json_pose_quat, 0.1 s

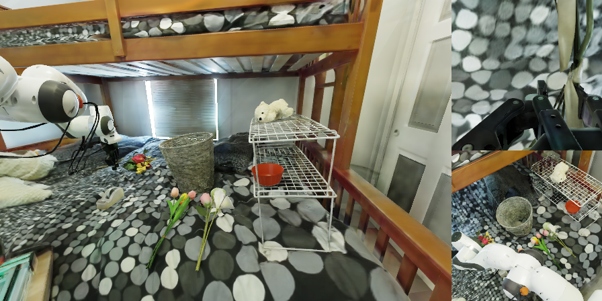R 368 737 93, 5 15 -99, 50 85 16, 28. Camera 241 -387 476, 61 73 -30, 76 -64 -1
{"arm": {"position": [0.368, 0.737, 0.093], "rotation": [0.006, 0.260, 0.962, 0.081], "gripper": 0.028}}

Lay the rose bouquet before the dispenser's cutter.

{"arm": {"position": [0.363, 0.725, 0.103], "rotation": [0.002, 0.268, 0.961, 0.072], "gripper": 0.000}}
